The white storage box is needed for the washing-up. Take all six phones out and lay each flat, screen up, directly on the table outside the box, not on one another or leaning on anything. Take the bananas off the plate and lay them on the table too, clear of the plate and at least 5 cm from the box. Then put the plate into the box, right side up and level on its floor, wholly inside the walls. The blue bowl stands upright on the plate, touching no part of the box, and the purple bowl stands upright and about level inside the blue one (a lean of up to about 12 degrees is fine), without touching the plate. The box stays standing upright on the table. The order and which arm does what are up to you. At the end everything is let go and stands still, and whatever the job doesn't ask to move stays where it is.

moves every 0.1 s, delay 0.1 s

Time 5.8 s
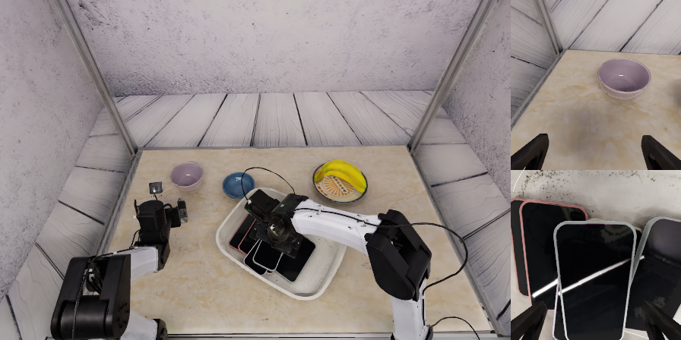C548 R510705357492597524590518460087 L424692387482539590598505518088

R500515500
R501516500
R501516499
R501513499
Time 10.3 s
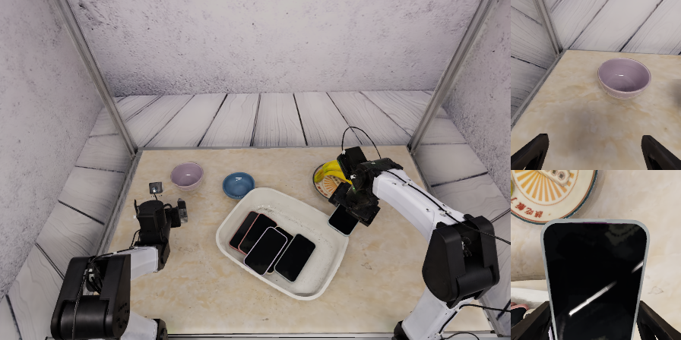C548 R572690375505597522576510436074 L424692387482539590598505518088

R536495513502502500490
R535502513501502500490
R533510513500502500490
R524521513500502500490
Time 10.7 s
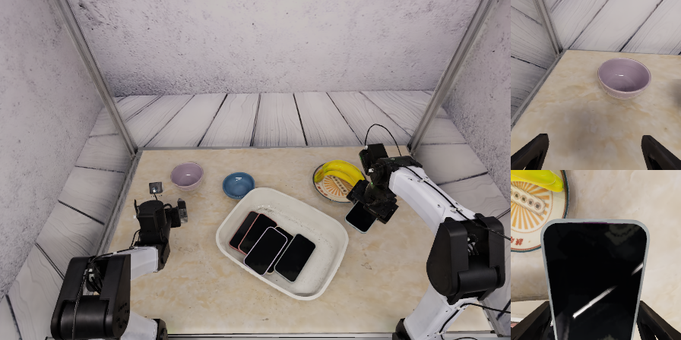C548 R584692377508598520573507432074 L424692387482539590598505518088

R517529512501502500490
R508533511501502501490
R504533512502502501490
R502518514504501501490
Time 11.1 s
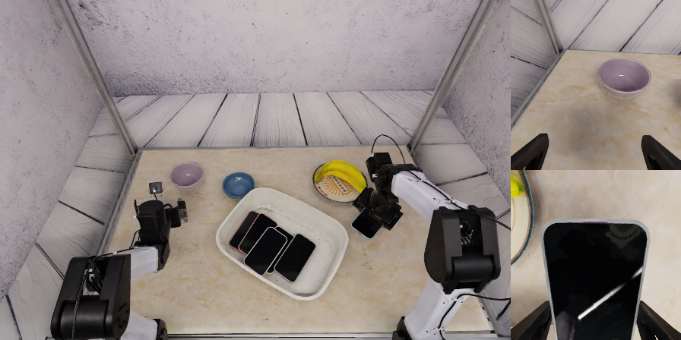C548 R588705376510599513571502430074 L424692387482539590598505518088

R500513514505501501490
R499511514505501501490
R499514511503501501490
R499516508
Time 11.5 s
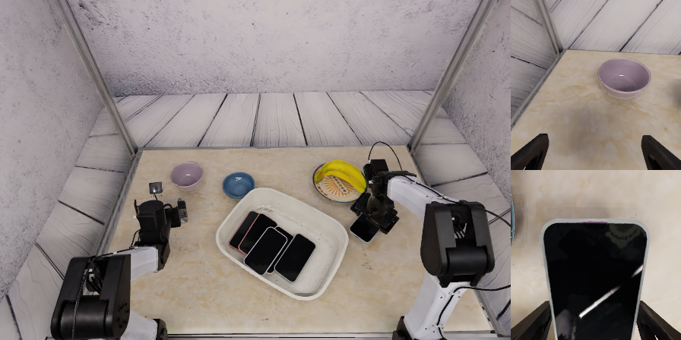C548 R588712378510599514571503430074 L424692387482539590598505518088

R498511507
R498507508503501501490
R498504510503501501490
R499503509
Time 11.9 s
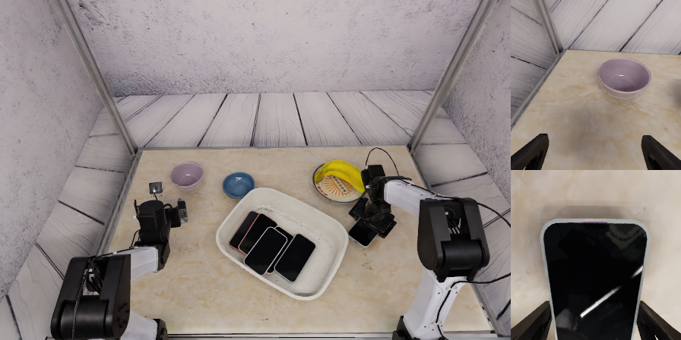C548 R588716377510599512571502430074 L424692387482539590598505518088

R499502505501501501490
R499501502500501501490
R499502500499501501490
R499502499498501501490
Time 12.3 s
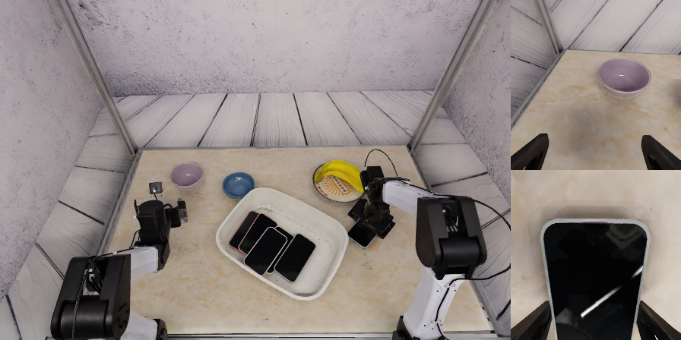C548 R588718377510599511571501430074 L424692387482539590598505518088

hold
hold
R499497502
R499496503
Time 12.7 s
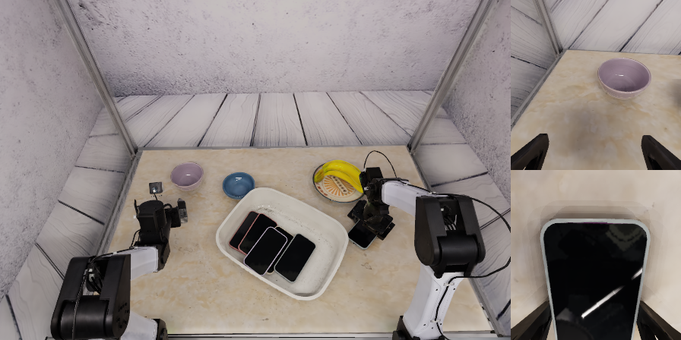C548 R588719377510599510571500430074 L424692387482539590598505518088

R499496503
R499496503
R499496503
R499497503
R499497503
R500498502
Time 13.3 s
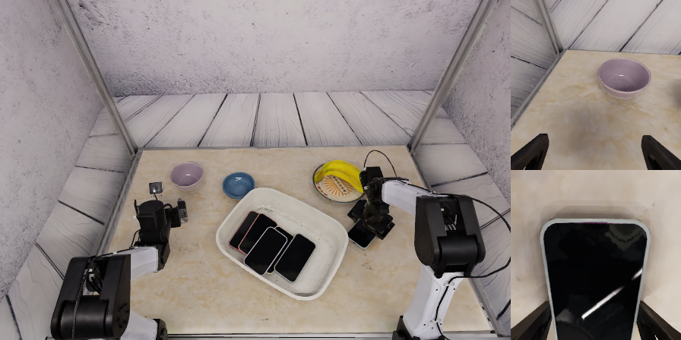C548 R588719377509599510571501429074 L424692387482539590598505518088

hold
hold
R500499501500500500514
R500499501500500500514
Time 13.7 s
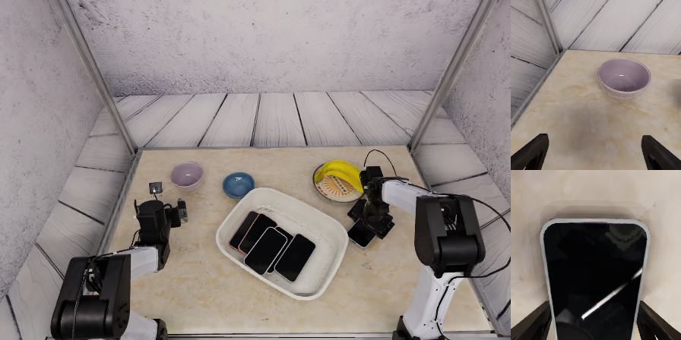C548 R588719377509599510571501429076 L424692387482539590598505518088

R500500500500500500511
R500502498
R501503496
R500503497
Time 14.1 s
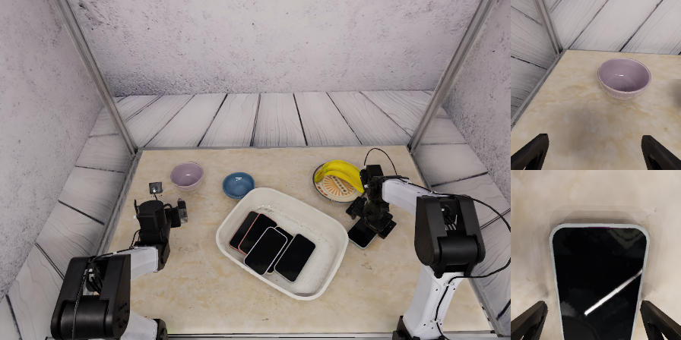C548 R588718378509599511571502429086 L424692387482539590598505518088

R500493496
R500483496
R495471496501500499500
R490459497504499499500
R483454496506499499500
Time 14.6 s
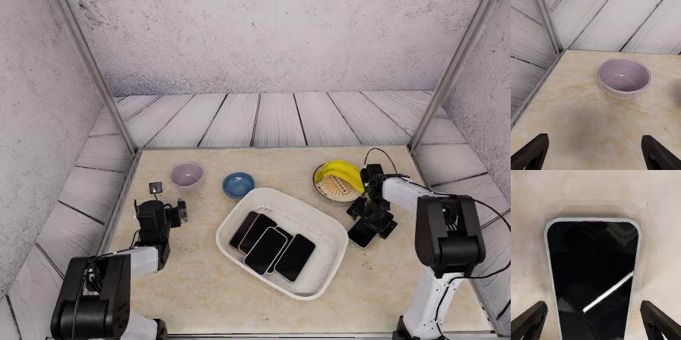C548 R588714377509599509570500429086 L424692387482539590598505518088

R477454494507498498500
R473460491507497497500
R472465489507498497500
R472467488507498496500
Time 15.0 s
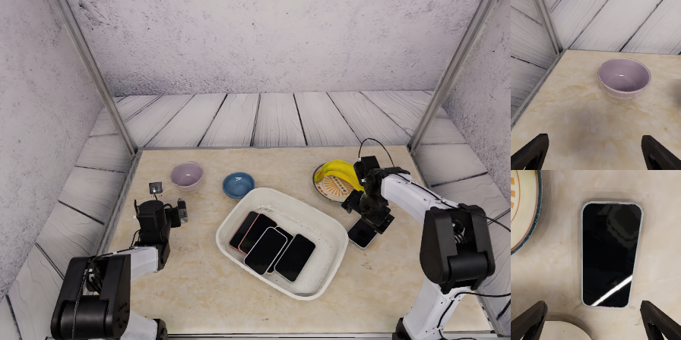C548 R578702375509598516573505432086 L424692387482539590598505518088

R472468489508499496500
R471470489508499496500
R471470490509500497500
R469474490510500497500
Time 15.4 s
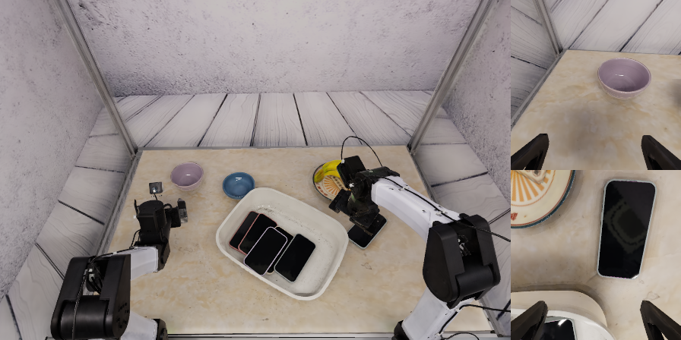C548 R566695370510597523577507436086 L424692387482539590598505518088

R468478490510500497500
R467487490511500497500
R468495490511500497500
R470503490511500497500
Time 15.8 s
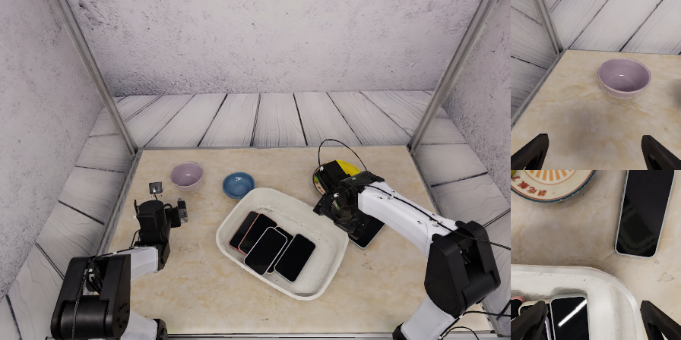C548 R555692366511595528579509440086 L424692387482539590598505518088

R471509491511501498500
R471513494512501498500
R471516496512501499500
R481511500510502499500
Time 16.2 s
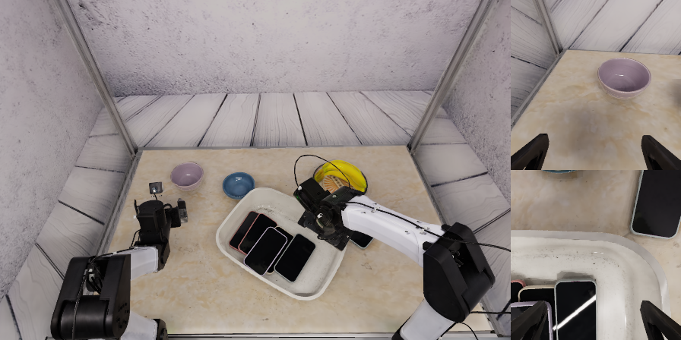C548 R545697360512593535581512443086 L424692387482539590598505518088

R485515502508502499500
R486516503507502499500
R486519501506501498500
R489514501505500498500
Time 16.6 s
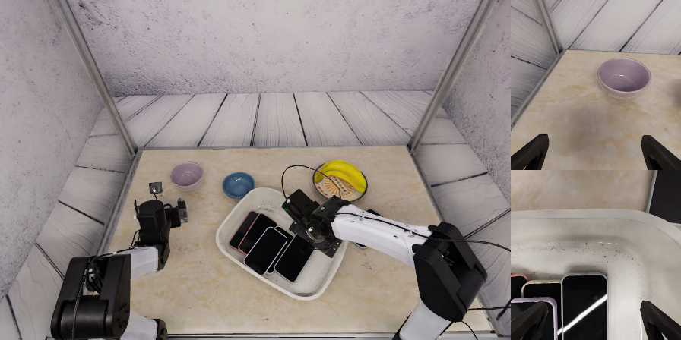C548 R540702359512591539581514443086 L424692387482539590598505518088

R493513503505501498500
R496512505504501498500
R497513504503501498500
R497513502503500498500
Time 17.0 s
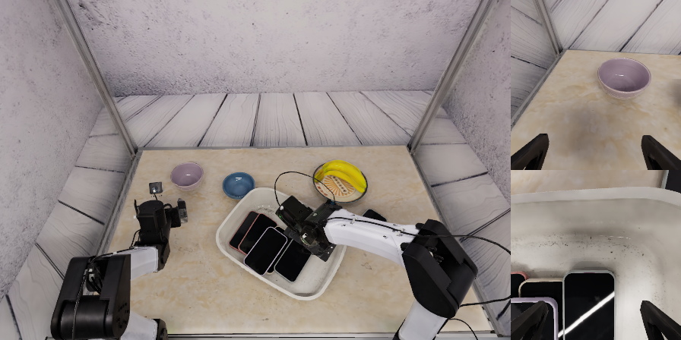C548 R537705360512591540581515443086 L424692387482539590598505518088

R498512502503500498500
R497512502503500498500
R497512502503500497500
R498511502503500497500
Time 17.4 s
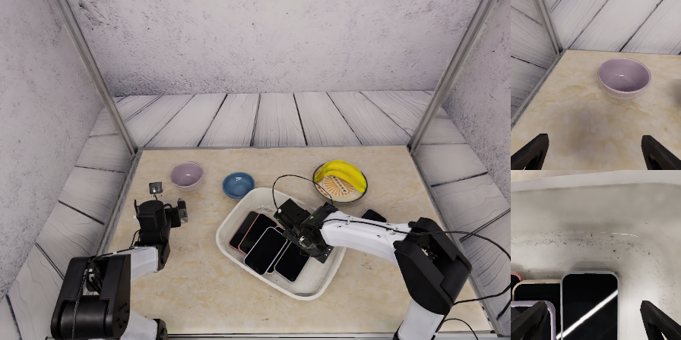C548 R536709360512591540581515443086 L424692387482539590598505518088

R499507501503500497500
R501505502503500498500
R501503501502500498500
R502503501502500498500
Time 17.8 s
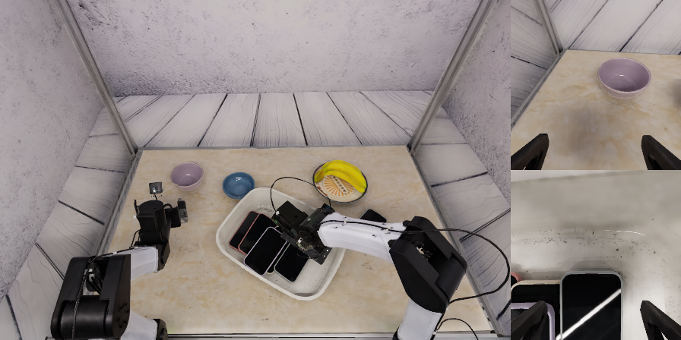C548 R536709360512591541581515443086 L424692387482539590598505518088

R502503501502500497500
R502503501502500497500
R501503501
R501502500
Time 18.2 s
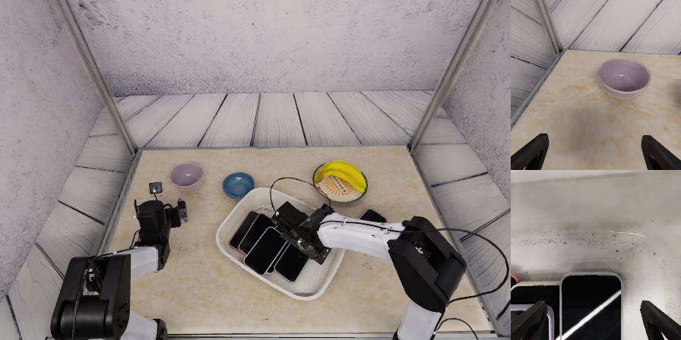C548 R536710360513590542581515443086 L424692387482539590598505518088

hold
hold
hold
hold
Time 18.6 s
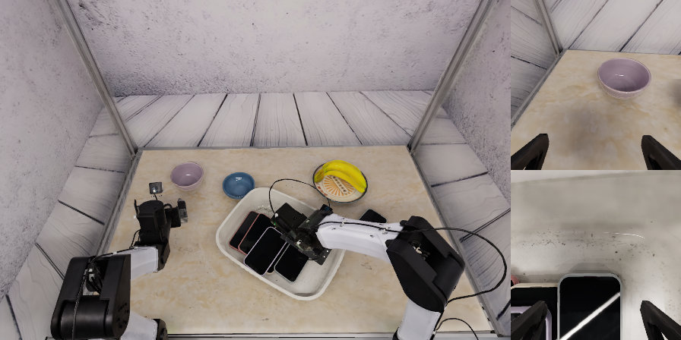C548 R536710360514589543581514443086 L424692387482539590598505518088

hold
R497505502500499501500
R495510503
R494512503
R495512502
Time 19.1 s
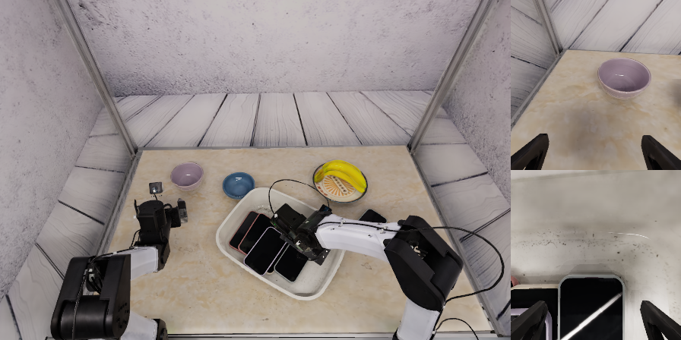C548 R536712361514589543581514443086 L424692387482539590598505518088

R496510502
R498509501
R498509501
R498509501
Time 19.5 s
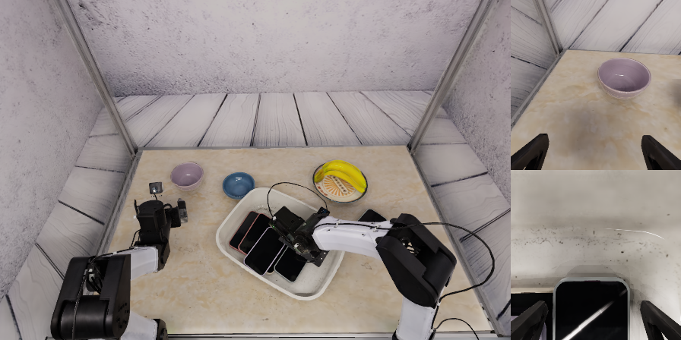C548 R535715361514589543581514443086 L424692387482539590598505518088

R498507501
R498505501
R499502500
hold
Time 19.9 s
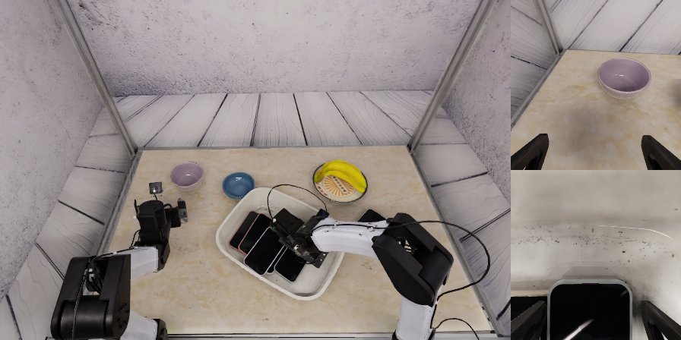C548 R535717361514589543581515443086 L424692387482539590598505518088

hold
hold
hold
R499501500499499500473
R499501500499499500473
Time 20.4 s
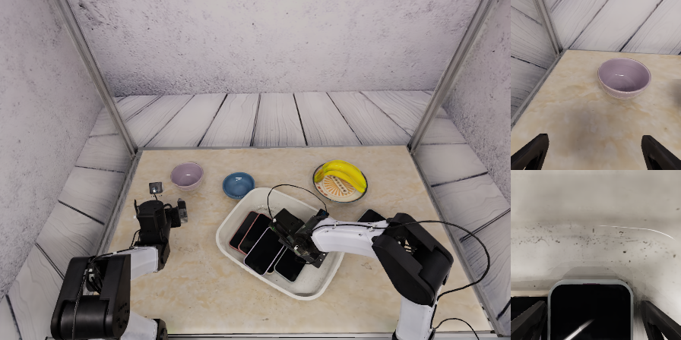C548 R535717361513589544581516443075 L424692387482539590598505518088

R499501499499499500485
R500501499499499500486
R500501499499499500486
R499490500
R498479501500499501490
R499465501
R501451502
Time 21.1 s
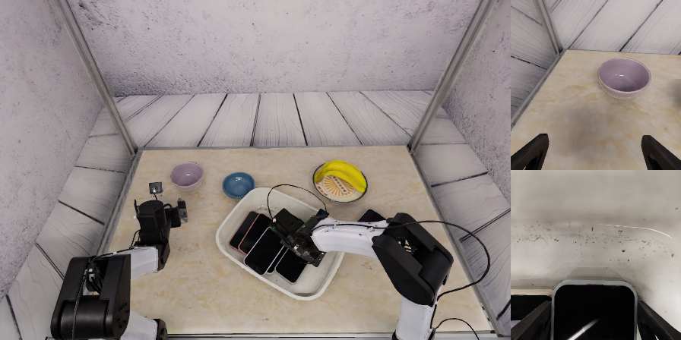C548 R536715360515590541582512444075 L424692387482539590598505518088

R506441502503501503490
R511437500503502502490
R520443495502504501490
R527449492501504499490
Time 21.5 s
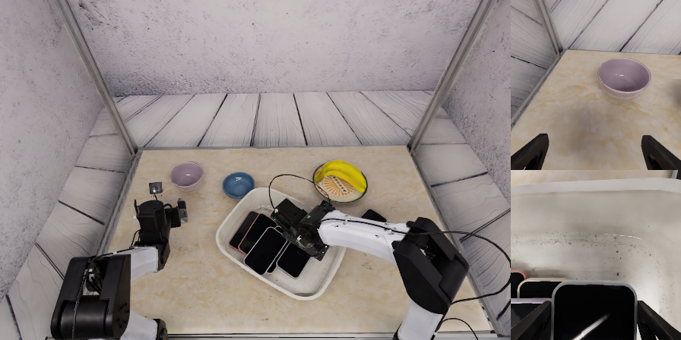C548 R537703360513590542582514444075 L424692387482539590598505518088

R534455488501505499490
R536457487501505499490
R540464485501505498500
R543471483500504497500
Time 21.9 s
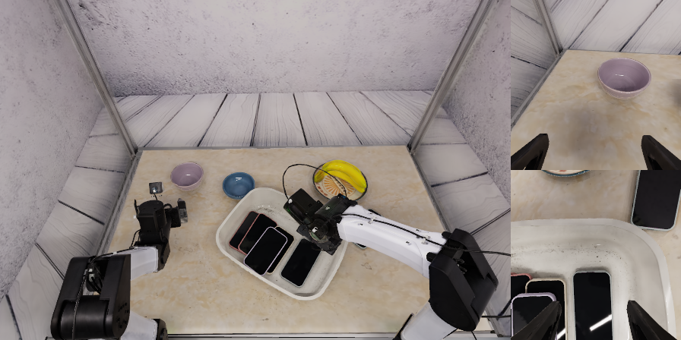C548 R548690356516590541579514440060 L424692387482539590598505518088

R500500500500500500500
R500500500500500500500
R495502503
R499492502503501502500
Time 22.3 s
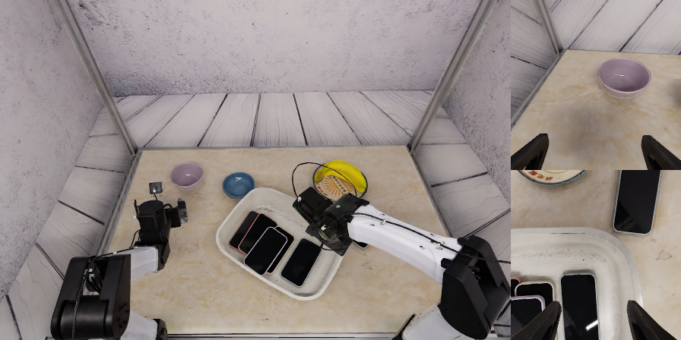C548 R550692355518591538579510439060 L424692387482539590598505518088

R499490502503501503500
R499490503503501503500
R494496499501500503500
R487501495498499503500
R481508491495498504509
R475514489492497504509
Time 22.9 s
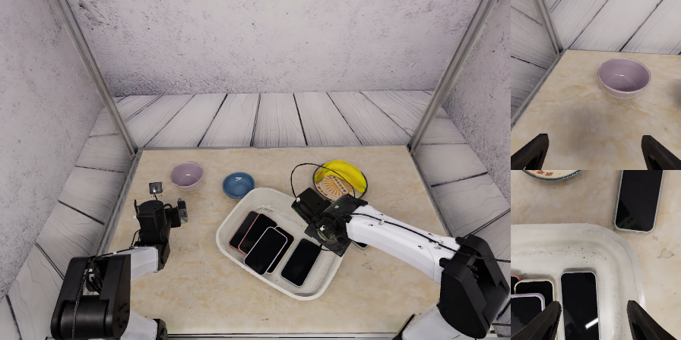C548 R548693354516592537580509441064 L424692387482539590598505518088

R473519487490498504511
R471519487489498504507
R472517486490499504510
R475515488491499504507
